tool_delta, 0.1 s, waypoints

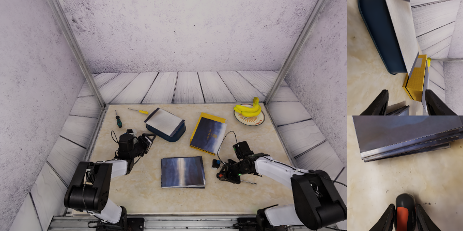R 228 855 348, -48 87 9, 20 1 98, 30. L -128 771 514, 56 37 75, 39 -91 16, 49. Camera 880, -1 75 66, 100 2 0

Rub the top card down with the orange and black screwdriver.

R505500498500502498470 L538508504483508473501
